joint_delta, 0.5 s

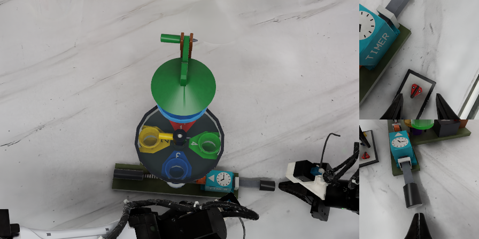R joints -18 80 21 -27 -55 -85, 198 -222 29, 28 77 -58, 94 -34 0, 0. L joints -75 93 46 -15 -9 -14, 115 -39 31, 25 -41 -88, -87 -50 -1, 42. Camera -10 16 853, 41 -1 -91, -1 -100 1

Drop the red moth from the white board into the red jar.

L511535494552501508489
